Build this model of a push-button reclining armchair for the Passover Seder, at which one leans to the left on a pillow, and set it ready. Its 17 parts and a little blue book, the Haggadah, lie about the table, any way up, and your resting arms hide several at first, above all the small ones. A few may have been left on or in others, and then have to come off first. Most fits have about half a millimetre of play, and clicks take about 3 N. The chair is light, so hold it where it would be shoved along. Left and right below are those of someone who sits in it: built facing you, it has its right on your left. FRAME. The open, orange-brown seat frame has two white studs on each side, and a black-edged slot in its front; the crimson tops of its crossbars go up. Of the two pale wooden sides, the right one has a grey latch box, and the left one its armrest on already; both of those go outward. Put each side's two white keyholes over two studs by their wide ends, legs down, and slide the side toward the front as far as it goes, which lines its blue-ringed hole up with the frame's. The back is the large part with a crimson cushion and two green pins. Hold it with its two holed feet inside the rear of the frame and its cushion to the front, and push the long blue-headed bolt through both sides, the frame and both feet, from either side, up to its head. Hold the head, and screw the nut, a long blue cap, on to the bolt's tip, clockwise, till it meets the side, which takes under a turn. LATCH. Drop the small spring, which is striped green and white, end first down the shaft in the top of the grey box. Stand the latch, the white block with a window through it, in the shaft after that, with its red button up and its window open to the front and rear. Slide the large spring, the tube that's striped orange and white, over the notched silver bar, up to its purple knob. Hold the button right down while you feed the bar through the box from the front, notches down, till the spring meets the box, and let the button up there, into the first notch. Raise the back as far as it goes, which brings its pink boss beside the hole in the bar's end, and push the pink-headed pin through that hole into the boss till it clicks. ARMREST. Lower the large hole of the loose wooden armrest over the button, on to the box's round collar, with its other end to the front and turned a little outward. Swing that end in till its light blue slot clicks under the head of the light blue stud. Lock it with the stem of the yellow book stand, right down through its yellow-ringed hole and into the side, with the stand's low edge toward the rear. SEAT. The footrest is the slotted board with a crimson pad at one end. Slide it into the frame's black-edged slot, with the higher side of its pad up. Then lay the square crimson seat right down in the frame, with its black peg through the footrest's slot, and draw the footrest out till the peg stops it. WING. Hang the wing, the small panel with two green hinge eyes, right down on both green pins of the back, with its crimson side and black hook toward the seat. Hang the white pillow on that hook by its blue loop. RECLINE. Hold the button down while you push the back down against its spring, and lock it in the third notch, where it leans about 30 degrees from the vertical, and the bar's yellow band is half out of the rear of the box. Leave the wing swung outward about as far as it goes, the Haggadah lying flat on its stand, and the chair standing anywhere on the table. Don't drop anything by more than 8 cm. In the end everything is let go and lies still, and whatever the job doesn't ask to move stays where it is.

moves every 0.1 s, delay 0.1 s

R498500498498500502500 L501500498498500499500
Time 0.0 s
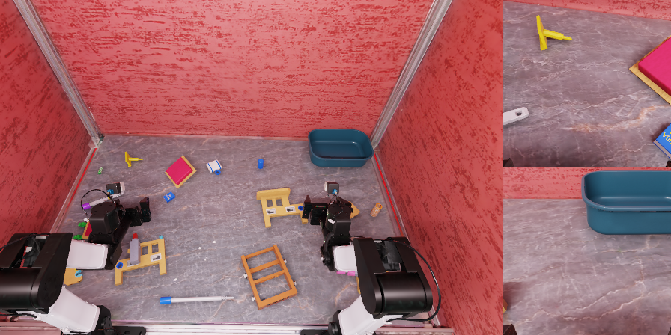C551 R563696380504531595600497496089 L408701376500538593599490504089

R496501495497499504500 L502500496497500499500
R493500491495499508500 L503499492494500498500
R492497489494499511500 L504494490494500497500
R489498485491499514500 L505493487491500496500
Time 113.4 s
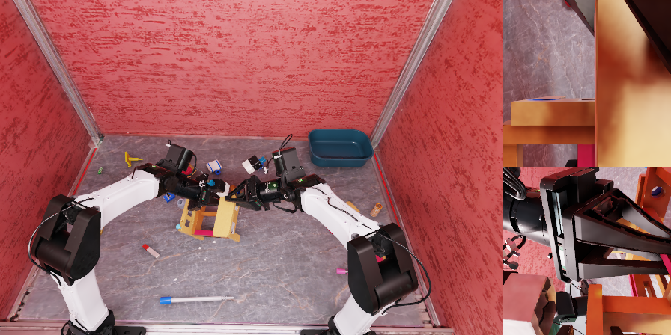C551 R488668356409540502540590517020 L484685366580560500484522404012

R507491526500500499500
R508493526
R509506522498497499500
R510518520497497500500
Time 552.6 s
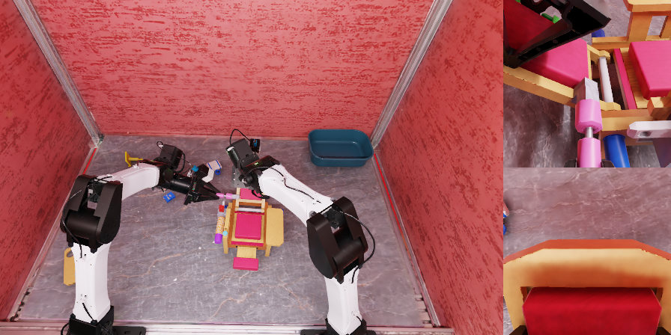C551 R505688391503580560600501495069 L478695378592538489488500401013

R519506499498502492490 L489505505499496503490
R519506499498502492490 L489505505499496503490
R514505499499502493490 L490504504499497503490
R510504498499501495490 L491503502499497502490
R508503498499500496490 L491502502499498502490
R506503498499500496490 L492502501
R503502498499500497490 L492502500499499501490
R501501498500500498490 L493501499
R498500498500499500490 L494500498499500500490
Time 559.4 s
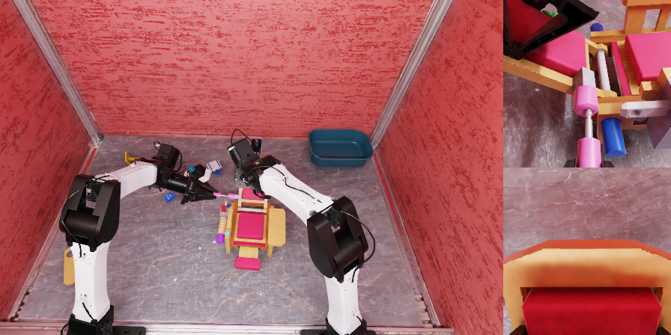C551 R507688391505581559600499494069 L476694378592538489487502401013

R498498502
R498498502
R499498502
R499498502 L497500500497498500490
R498498501 L494500501496495500490
R498498501 L494500501496495500490
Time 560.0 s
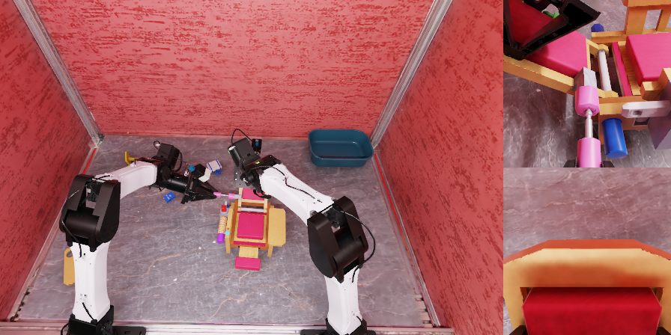C551 R507688391505581559600499494069 L476694379592538489487502401013

R499498501 L491500499497497500490
L489498498
L489497497
L491497497
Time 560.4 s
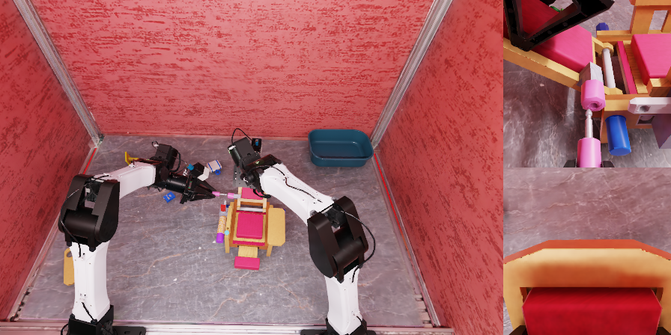C551 R507688391503581559600500494070 L475695380592538491490499400013

L495497496
L497496496
L497496497
L497496497
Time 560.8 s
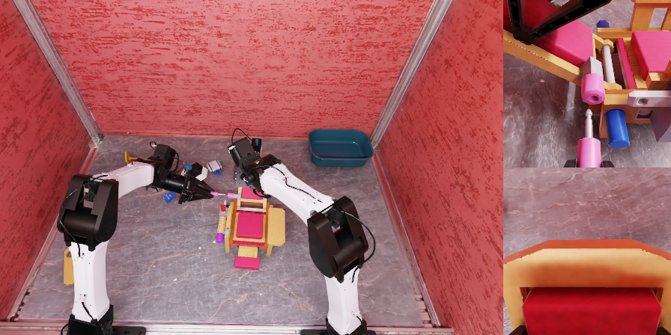C551 R507688391503581559600500494070 L473695380592538491491498400013

L497496497
L498496498
L499496499
L499496499
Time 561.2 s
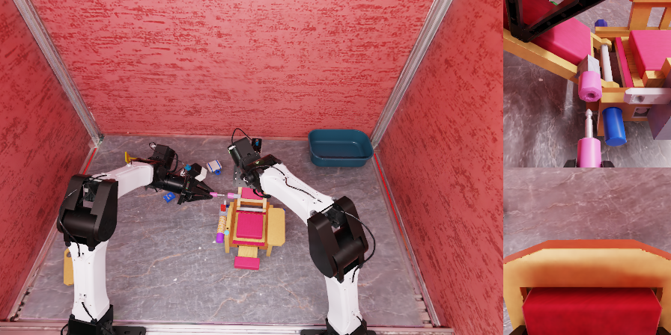C551 R507688391503581559600501494070 L473695379592538490491498400013

L500496499
L500496499
L500497499
hold
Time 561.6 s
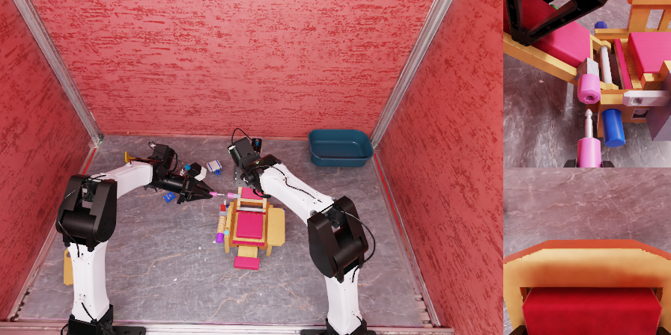C551 R507688391503581559600501493070 L473694379592538491490499400013

hold
L500503499
L500502500
hold
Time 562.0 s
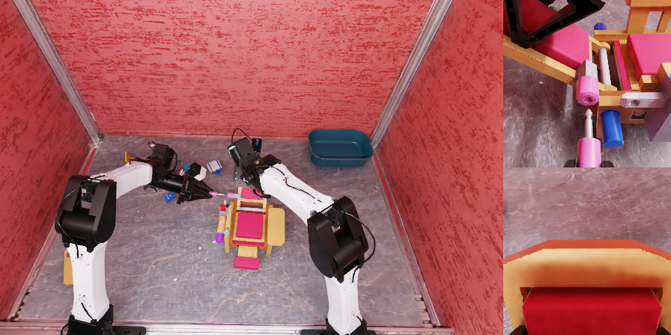C551 R507688391503581559600501493070 L473694379592538491490499400013

hold
R500496496507500499490 L498501498
R500491492514500499490 L495501495
R501488488519501499490 L494500492
R503486487521501500490 L494498491501500501490
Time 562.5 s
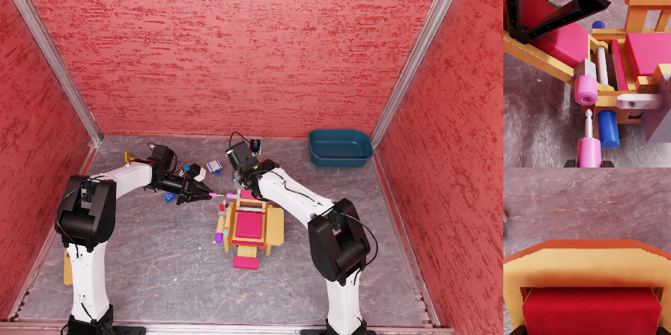C551 R506687390505576565600499493070 L472695378592538491491498400013

R503488486520501500490 L498496490
R502488486520501500490 L501496488
R502489485520501500490 L502497488501501502490
R502490485520501500490 L503498489
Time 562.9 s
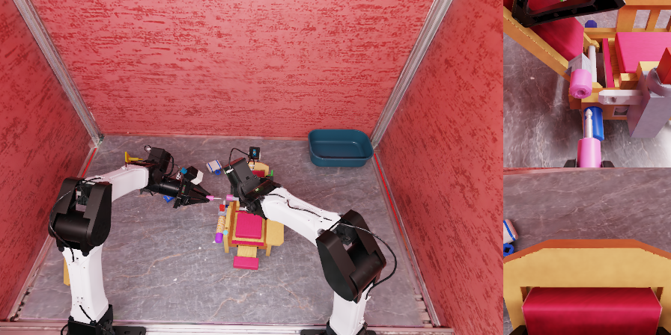C551 R506683386506561579600500493070 L470694374592538491491498400013

R502491485520500500490 L503498490
R502492485519500500490 L502500489501501503490
R502493485519500500490 L502501493501501503490
R502493485518501500490 L503501496502501503490
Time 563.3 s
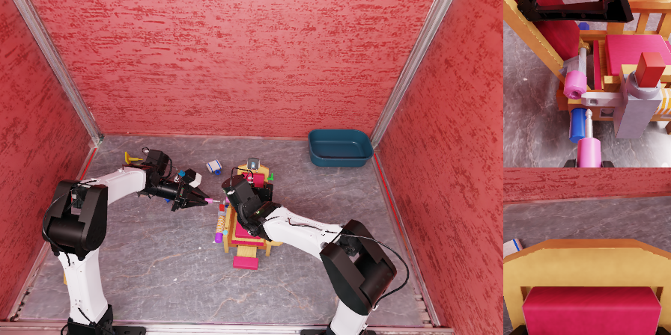C551 R506681381507544590600500492070 L470692371592538491491498400013

R502495485517500499490 L503503497
R502495487516500499490 L503504498
R502496490512500500490 L503504499
R503497491511500500490 L503504499
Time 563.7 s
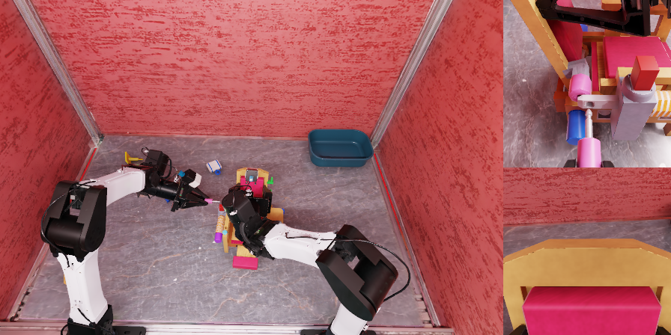C551 R505680378508528596600500492070 L470692371592538491491498400013

R502498491511500499490 L502503499
R503498491510500499490 L501502500
R504498492511502499490
R504498491511502499490
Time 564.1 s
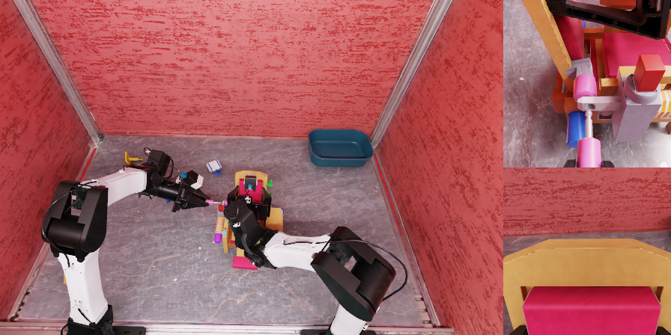C551 R504679375506520598600500493070 L471693371591540490490499401013

R505499493509502499490
R506499495506502499490
R506499497504502499490
R506499498503502499490
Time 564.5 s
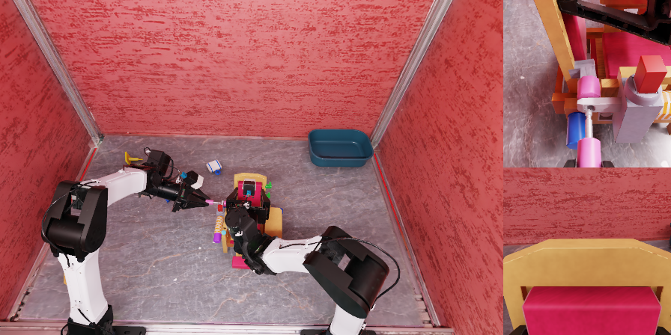C551 R504679374506513599600500493070 L471693371591541491490499400013

R507500498503502499490
R508500498502502499490
R507500499
R506501500
